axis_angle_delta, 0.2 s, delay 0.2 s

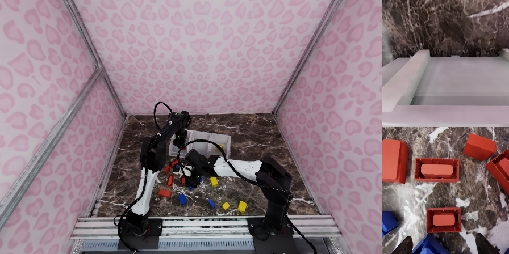R 215 89 57, 6 50 -86, 99 -12 0, 70. L 439 127 43, 0 0 -100, 98 -19 0, 42. Camera -116 58 889, 64 1 -77, -1 -100 -1

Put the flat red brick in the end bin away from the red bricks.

right position: 0.1 0.0 0.1; rotation: 0.72 -0.69 0.07 0.4; gripper: 7.1
left position: 0.1 0.0 0.3; rotation: -0.03 -0.92 -0.40 0.4; gripper: 0.0
